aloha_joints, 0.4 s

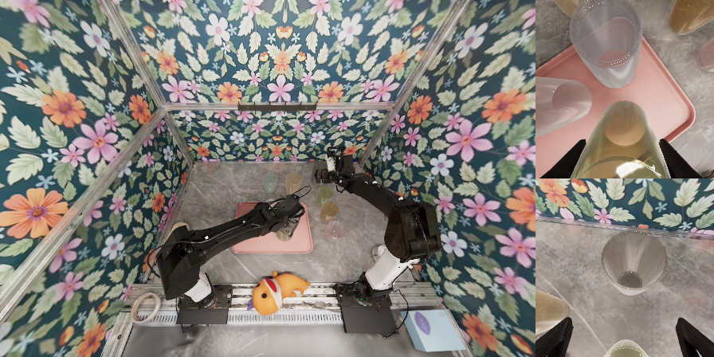R joints 8 103 76 -14 0 1, 502 -235 162, 73 11 -68, 14 -99 -1, 92. L joints -55 95 73 -40 -7 -18, 249 -15 142, 36 -30 -88, -59 -80 2, 65. Camera -46 64 803, 63 0 -78, -1 -100 0
[-0.959, 1.655, 1.270, -0.699, -0.125, -0.308, 0.70, 0.144, 1.806, 1.326, -0.245, -0.008, 0.017, 0.99]

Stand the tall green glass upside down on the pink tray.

[-0.963, 1.671, 1.220, -0.672, -0.142, -0.296, 0.58, 0.137, 1.814, 1.333, -0.264, 0.007, 0.012, 1.00]
